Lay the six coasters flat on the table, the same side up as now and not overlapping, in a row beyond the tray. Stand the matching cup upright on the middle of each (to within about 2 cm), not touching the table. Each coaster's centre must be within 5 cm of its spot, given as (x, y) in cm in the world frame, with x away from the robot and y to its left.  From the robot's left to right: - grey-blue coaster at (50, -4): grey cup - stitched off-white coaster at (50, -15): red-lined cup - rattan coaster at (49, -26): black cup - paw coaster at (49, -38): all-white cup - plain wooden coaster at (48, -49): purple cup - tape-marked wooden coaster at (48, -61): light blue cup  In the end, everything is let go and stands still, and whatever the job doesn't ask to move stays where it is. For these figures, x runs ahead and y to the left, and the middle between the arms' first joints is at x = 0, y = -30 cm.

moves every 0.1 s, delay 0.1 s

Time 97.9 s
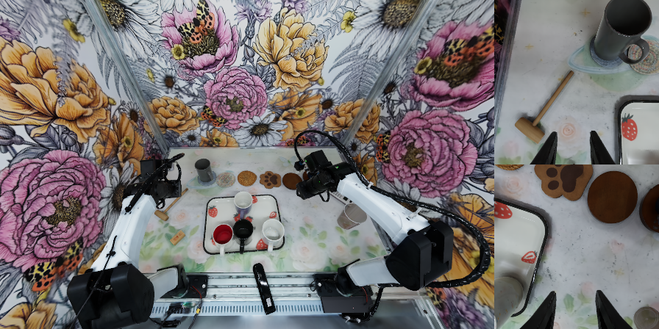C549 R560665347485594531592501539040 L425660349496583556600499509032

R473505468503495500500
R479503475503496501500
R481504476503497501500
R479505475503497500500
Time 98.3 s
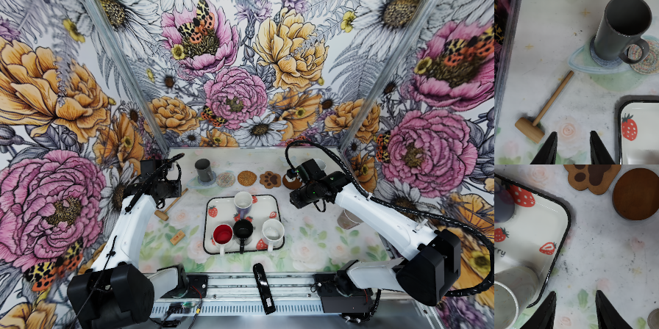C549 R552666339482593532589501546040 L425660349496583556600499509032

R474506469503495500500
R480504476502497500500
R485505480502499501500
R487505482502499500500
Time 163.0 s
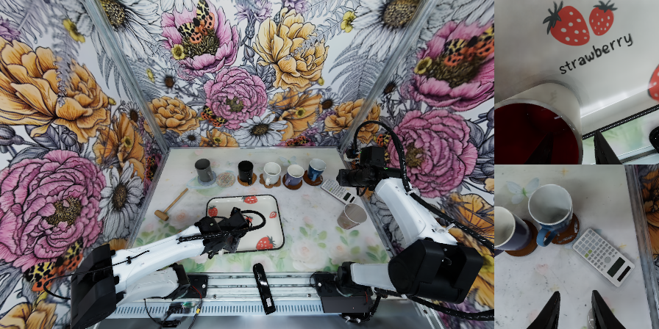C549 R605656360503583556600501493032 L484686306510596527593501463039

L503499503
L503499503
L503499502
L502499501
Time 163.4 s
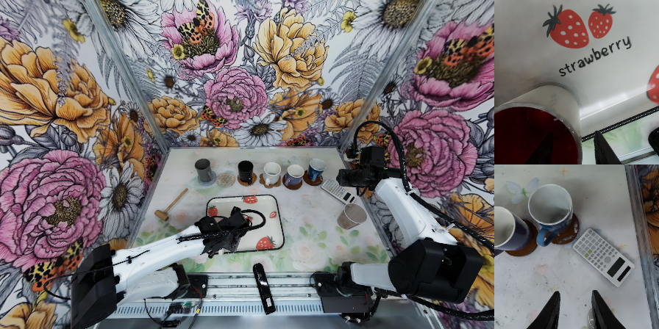C549 R605656360503583556600501493032 L484686306510595528593501463039

hold
hold
hold
hold
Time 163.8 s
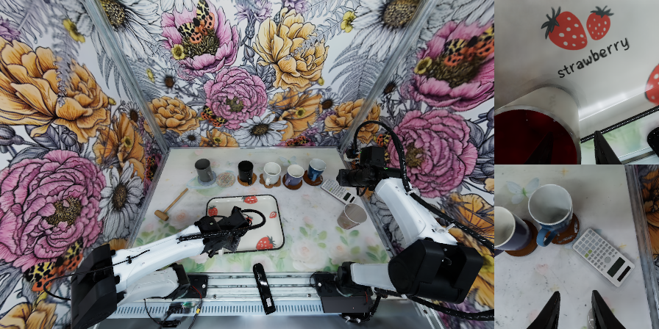C549 R605656360503583556600501493032 L485686306511595527593500463039

hold
hold
L500500500500500500460
L500500500500500500460
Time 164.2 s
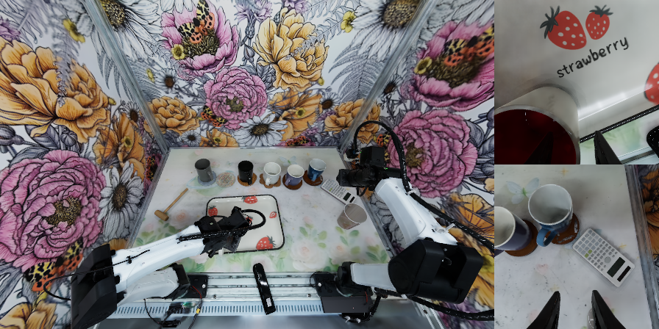C549 R605656360503583556600501493032 L485686306512596527593500462017

L500500500500500500483
L499499501501499501495
L499499501501499501494
L499499501501499501494
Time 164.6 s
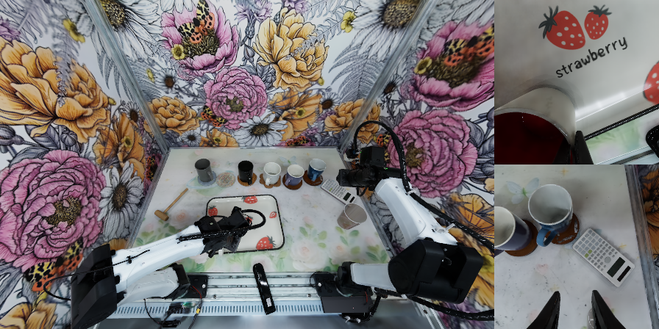C549 R605656360503583556600501493032 L485686306512596527593499462006

L500481503
L500463505
L504458518501501500494
L509460533502502498494
L509471540501504500494
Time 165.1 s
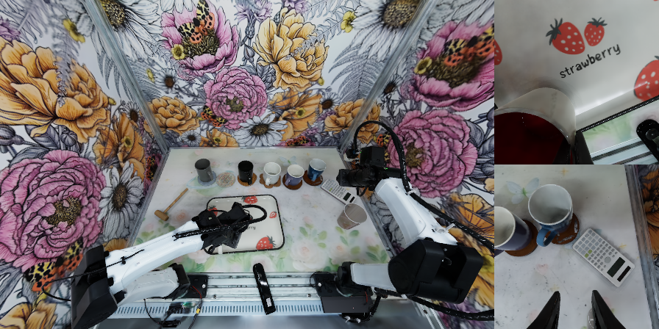C549 R605656360503583556600501493032 L486676311512595528593499464006

L507483527500505501494
L511487528501507500494
L513489533501508498494
L516489544502507498494
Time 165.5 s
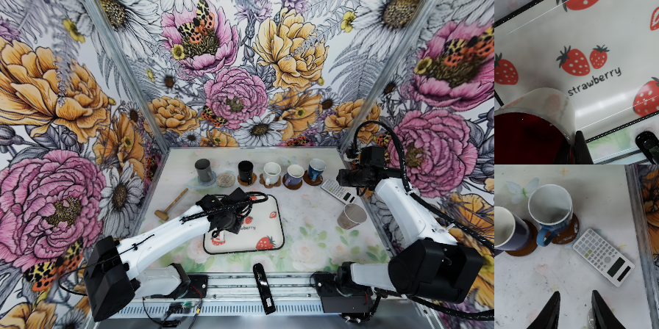C549 R605656360503583556600501493032 L487674320509596525592501462006

L516488538503506497494
L517487539504507496494
L516486542504508495494
L515486550504507496494
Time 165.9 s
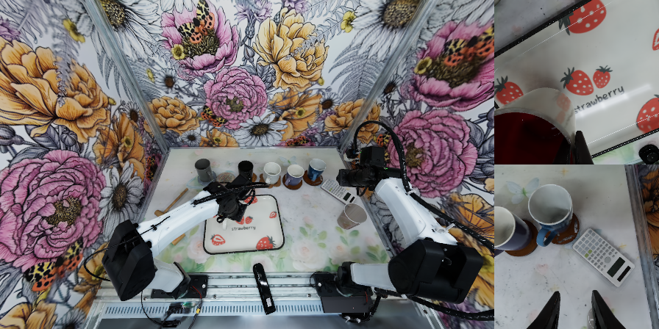C549 R605656360503583556600501493032 L489674331510597523591501459006

L513488542505506496494
L511488541505507496494
L508487542504507496494
L506486550504507496494
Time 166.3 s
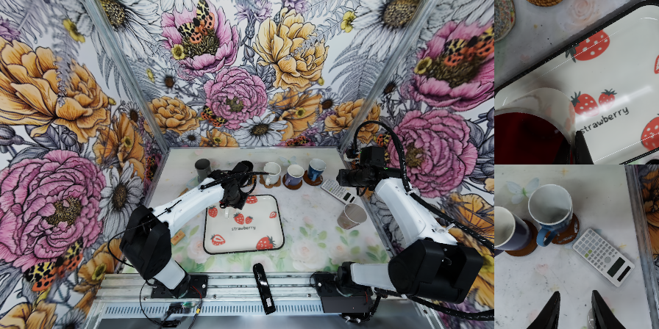C549 R605656360503583556600501493032 L490674343511597522590500456006

L505487542504506497494
L502487539504507497494
L499487539503508497494
L497487546503508497494
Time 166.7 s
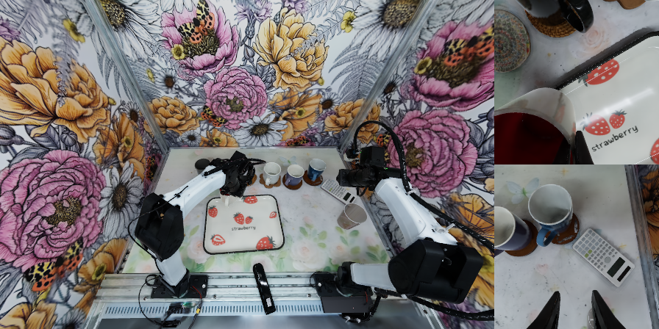C549 R605656360503583556600501493032 L489674355513597522588499453006

L497487539504506497494
L496488537504507498494
L495488536503508498494
L493487544503508497494
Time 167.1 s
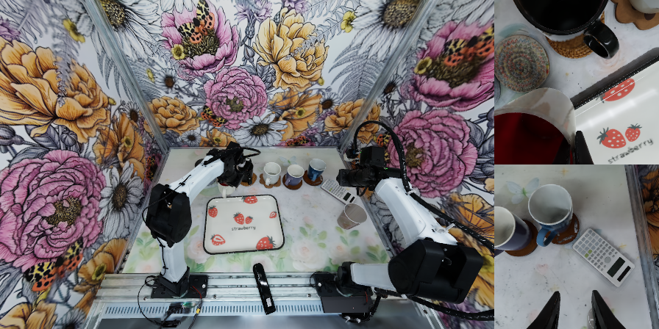C549 R605656360503583556600501493032 L486674367513597522586499450006

L493488538504506497494
L492489534504506498494
L495490528503506498494
L498489529503506497494
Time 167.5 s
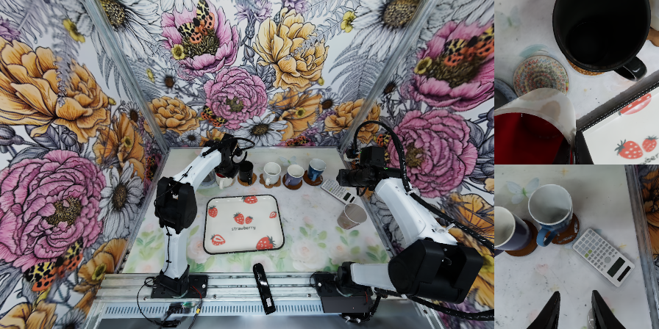C549 R605656360503583556600501493032 L481674378514597522585500448006

L499490526503506497494
L497490521503505497494
L499489517503504498494
L502491512503504497494
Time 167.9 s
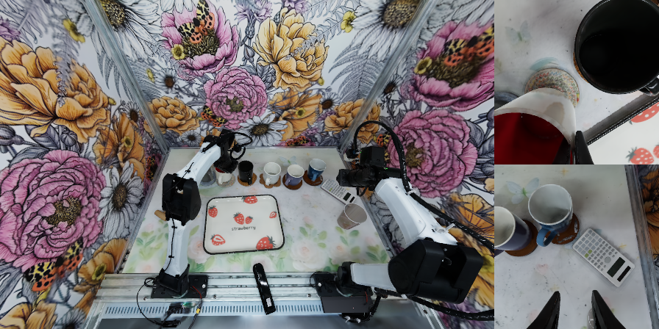C549 R605656360503583556600501493032 L479675385514597521584499445006

L504494510504503497494
L505497507504503497494
L504499508504502497494
L504501508504502497494
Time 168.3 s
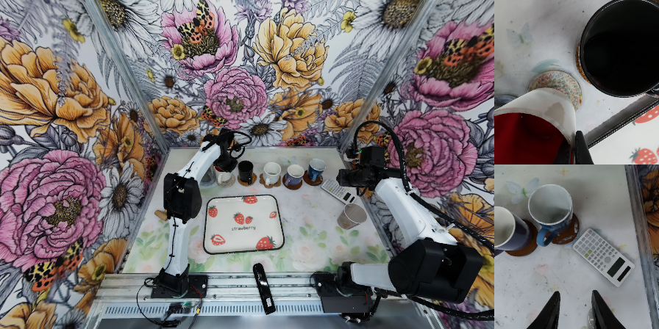C549 R605656360503583556600501493032 L479676385515597520583499444006

L504499509504502497494
L504497509505502497494
L504495509505502497494
L504494508505502497494
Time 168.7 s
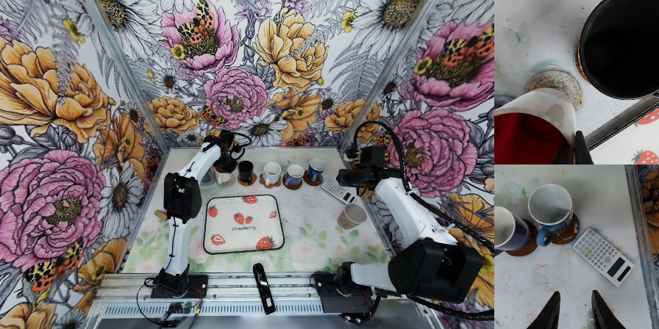C549 R605656360503583556600501493032 L479678385515597520583499444006

L504492508504501497494
L504492509505501497494
L504492508504501497494
L503492507504501498494
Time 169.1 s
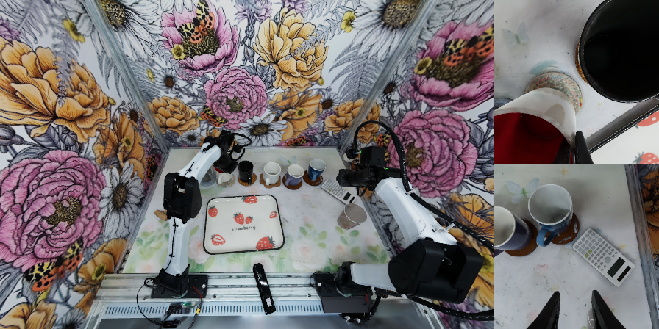C549 R605656360503583556600501493032 L480678386516596521582499443006

L502493504503501498494
L501494503
L501494502
L500495501
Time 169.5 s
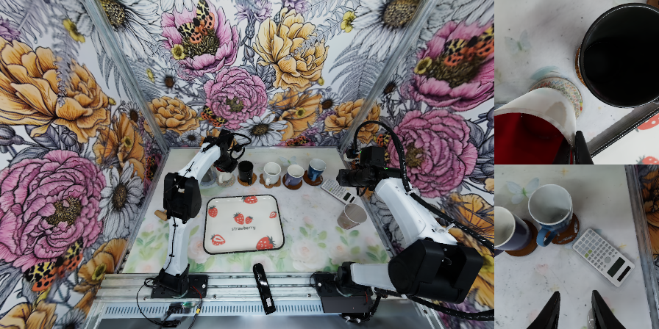C549 R605656360503583556600501493032 L480677387518596523582499443006

L500495500
L500495500
L500495500
L500495500
L500496500
L500495500
L500496500
L500496500
L500496500
L500496500
L500497500
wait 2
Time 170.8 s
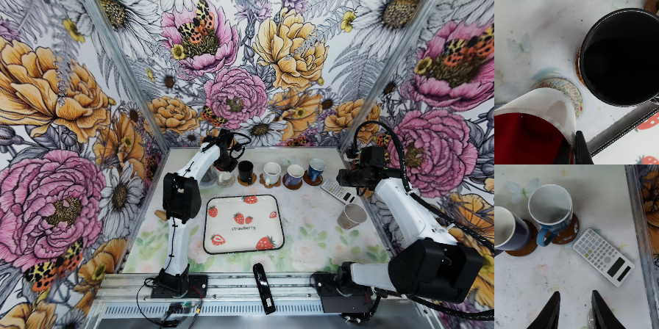C549 R605656360503583556600501493032 L480676387518596524582499443006

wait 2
L500509501
L500516502501500500494
L501521503
L500524501
L500521502
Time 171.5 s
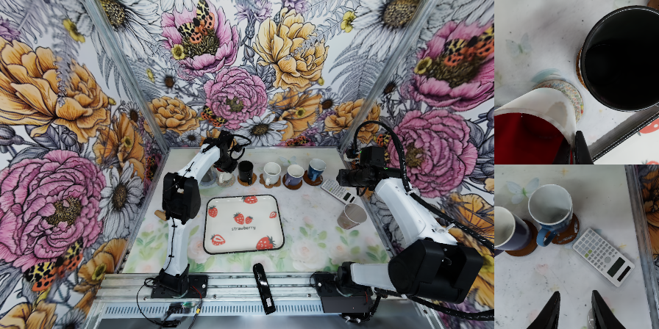C549 R605656360503583556600501493032 L480679388518595524582499443006

L500519502
L500519501
L500519500
L498518496
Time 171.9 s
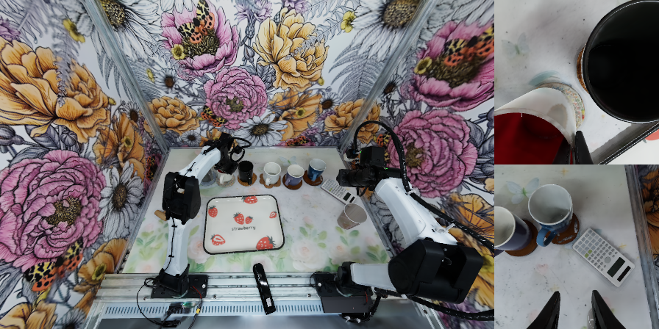C549 R605656360503583556600501493032 L480682388518595526582500443006

L498517494497500501494
L497514494497500501494
L498510496
L498509496
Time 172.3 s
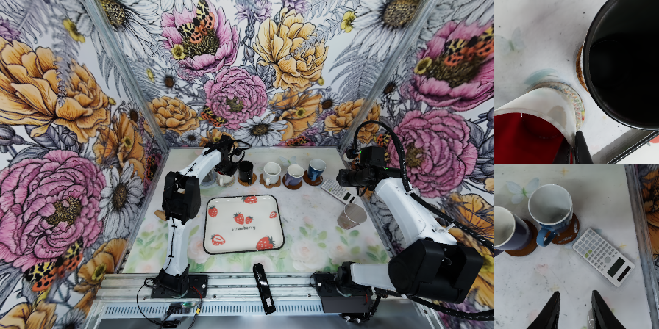C549 R605656360503583556600501493032 L480684388518595525582499443006

L499509496
L499509496
L499509496
L499508496
L499505498
L499505498
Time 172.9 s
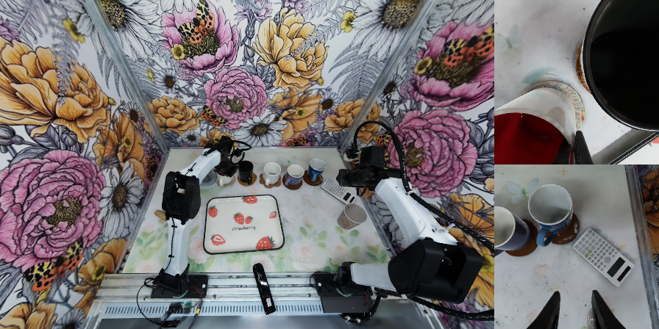C549 R605656360503583556600501493032 L480685387518595524582499443006

L499504498
L499504498
L499504498
L499504498
L500504498
L499504498
L499504499
L499504498
L500503498
L499503499
L499503499
L499503499
L500503499
L499503499
L499503499
L499503499
L500503499
L500500499499500500526
L500498499499500500526
L500498499499500500520
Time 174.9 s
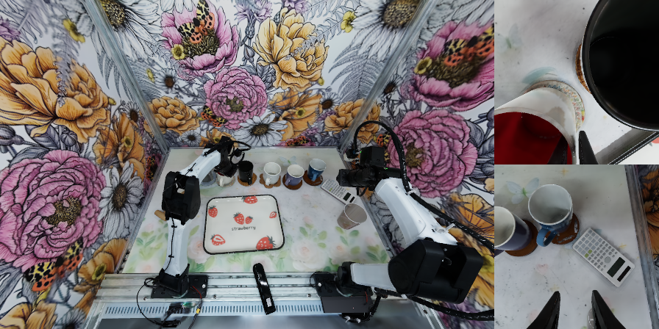C549 R605656360503583556600501493032 L480686387518596524582499443030

L501497501
L502497502
L502496503
L502496503
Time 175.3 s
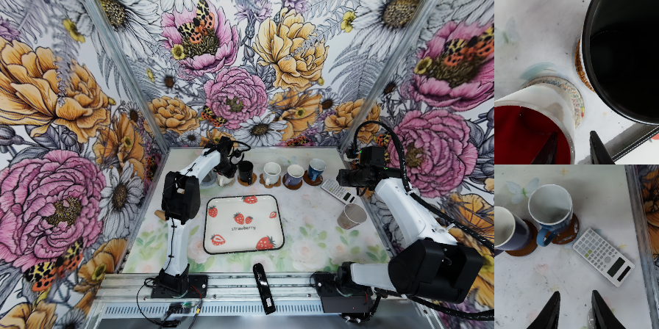C549 R605656360503583556600501493032 L479686386517596522582499442031

L502496503
L502496504
L502497503
L502499502
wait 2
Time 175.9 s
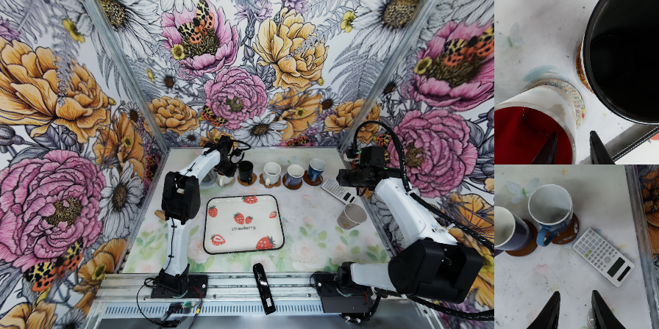C549 R605656360503583556600501493032 L479685387518596524582499442031

hold
L499484497
L497466494
L487450486501496500500
L476442477502493499500
L465453468504489499500
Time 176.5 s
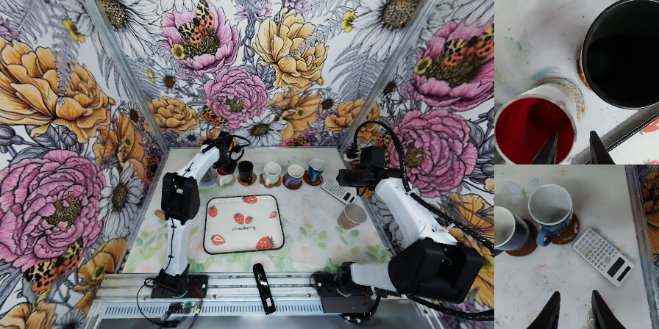C549 R605656360503583556600501493032 L478675386518595524582499443031

L459465467506486499500
L457481468506484499500
L470491483506487499500
L471493487507487499500
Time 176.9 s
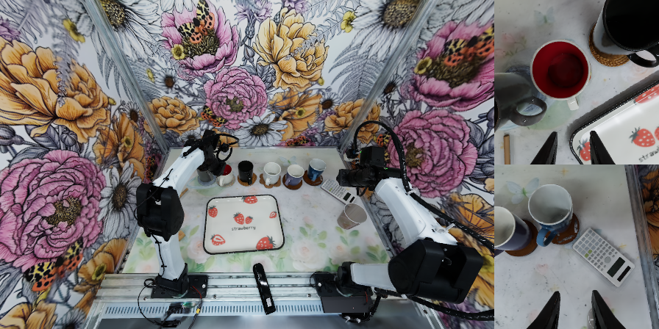C549 R605656360503583556600501493032 L465667374516594529589499455031

L470492486509486499500
L463490480510484499500
L470486486510487499500
L470485489511486500500
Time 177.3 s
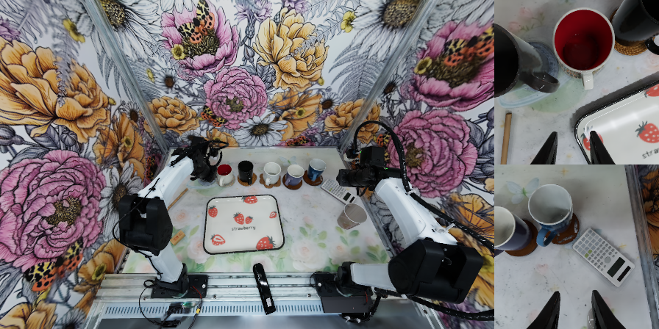C549 R605656360503583556600501493032 L456666367513593535594500467031

L469489487510486500500
L463493479509484499500
L469492485508487499500
L469490486509487500500
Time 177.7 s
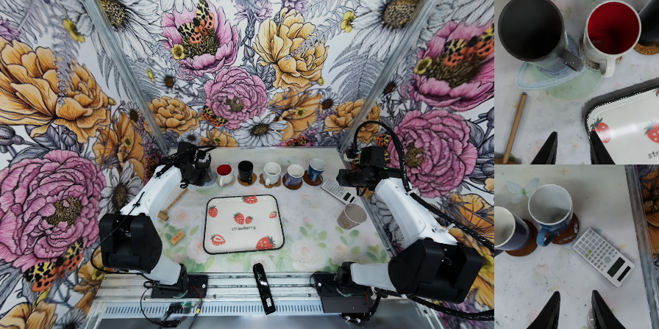C549 R605656360503583556600501493032 L446664361509590542598500480031

L469491485509487500500
L465495480508485500500
L470493484508487500500
L475493488508489500500
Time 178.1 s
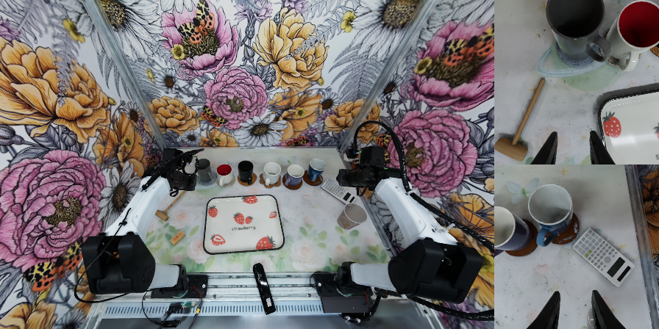C549 R605656360503583556600501493032 L436662355504587548600500492031

L479495490507491500500
L480497490506491500500
L483497491505492500500
L486497493505493500500
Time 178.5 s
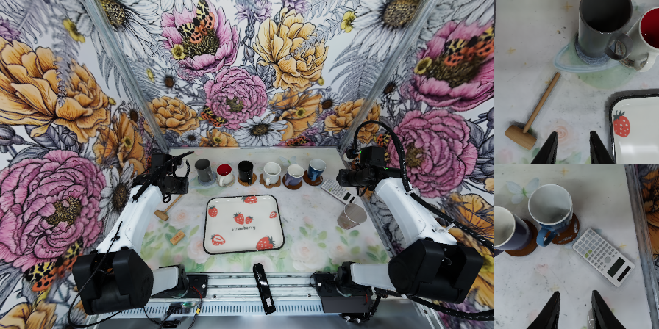C549 R605656360503583556600501493032 L430661352500586552600500500031

L488498494505494500500
L490498495504495500500
L491498495504496500500
L491498496504496500500
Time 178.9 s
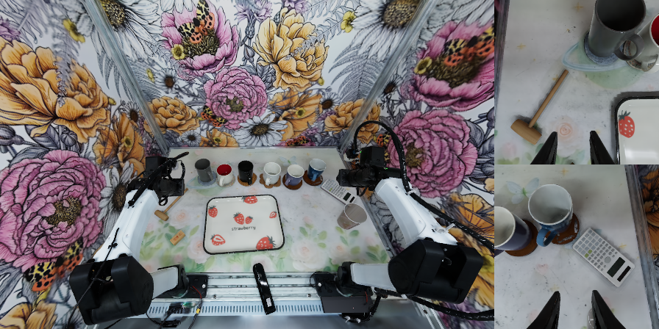C549 R605656360503583556600501493032 L427661350497585553600500505031

L491498495504496500500
L494498497504497500500
L498499499504498500500
L500499500504499500500
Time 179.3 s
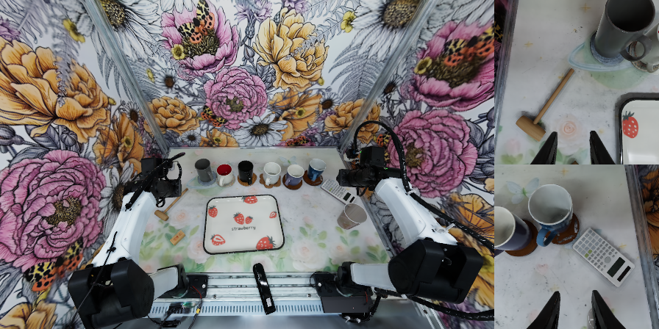C549 R605656360503583556600501493032 L425660349496584554600500508031

L500500500503499500500
L500499500503499500500
L500499500503499500500
hold
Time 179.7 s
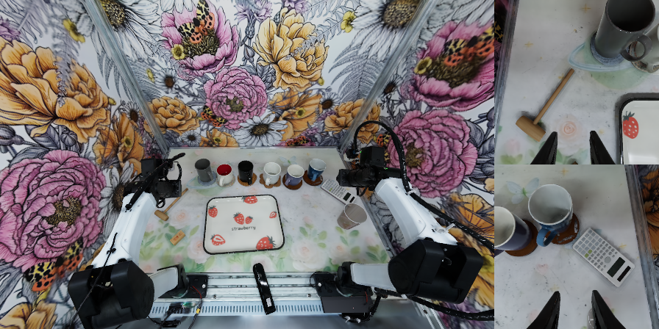C549 R605656360503583556600501493032 L425661348495584555600500508031

hold
hold
hold
hold
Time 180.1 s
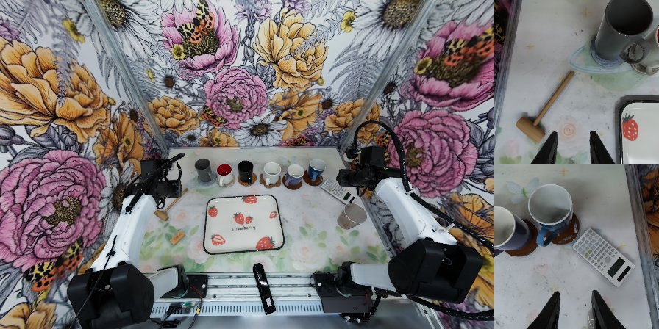C549 R605656360503583556600501493032 L425660349495583556600500509031

hold
hold
hold
hold
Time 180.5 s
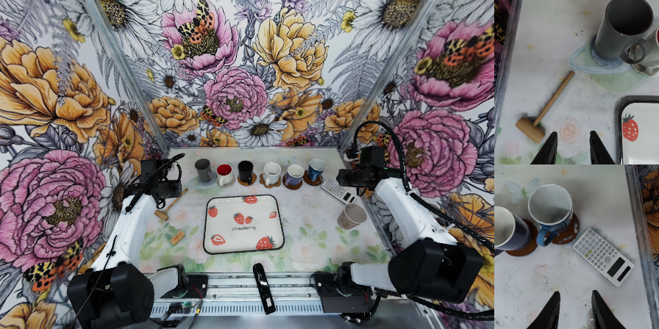C549 R605656360503583556600501493032 L425660349495583556600500509031

hold
hold
hold
hold
